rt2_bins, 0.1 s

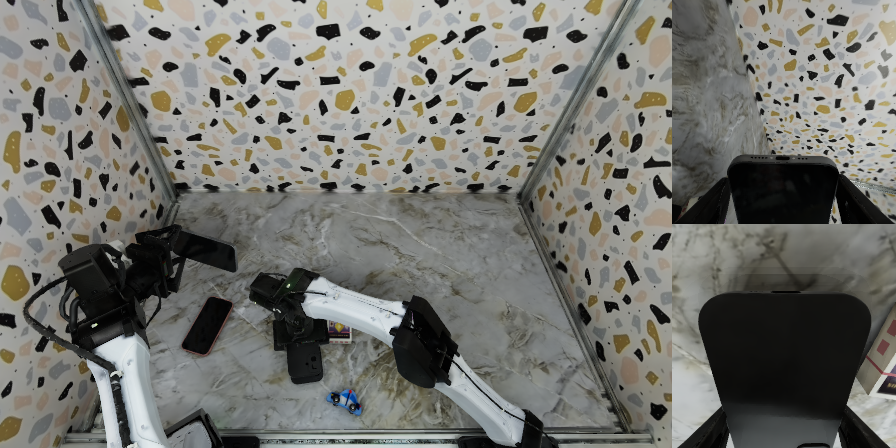R 223 128 38, -1 0 -100, 15 -99 0, 74. L 308 364 302, 92 -26 -29, 27 -9 96, 71. Camera -138 62 889, 65 -1 -76, 0 -100 1

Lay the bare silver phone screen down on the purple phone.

0 128 128 128 128 128 128 104 128 128 128 128 128 128 104
